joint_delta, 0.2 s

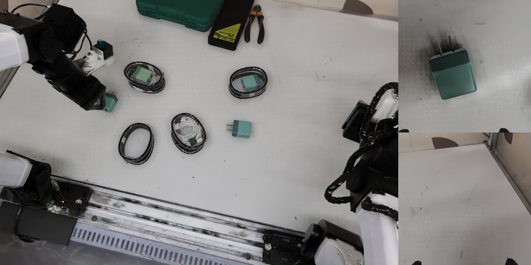R joints -14 49 19 4 0 -1, 297 -370 145, 88 -20 -42, -22 -97 0, 59. L joints -8 77 49 -55 4 15, 234 260 76, 13 -9 -99, -39 -92 3, 63. Camera -85 -81 698, 42 10 -90, 22 -98 0

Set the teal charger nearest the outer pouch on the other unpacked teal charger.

R500500500500500500501 L500484493519494487499
